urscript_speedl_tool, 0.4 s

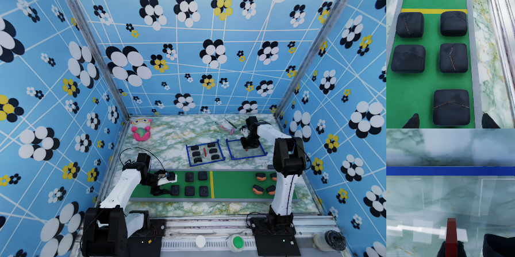R 332 862 548, -1 99 14, 99 -1 13, 8. L -121 787 274, 71 71 -1, 0 -1 -100, 63. Camera 893, -1 77 63, 100 1 0

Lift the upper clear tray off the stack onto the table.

speedl(in_tool([-0.001, -0.001, 0.001, 0.00, 0.00, 0.00]), a=5) # right
rq_move(255) # right
speedl(in_tool([0.000, 0.000, 0.000, 0.00, 0.00, 0.00]), a=5) # left
rq_move(82) # left
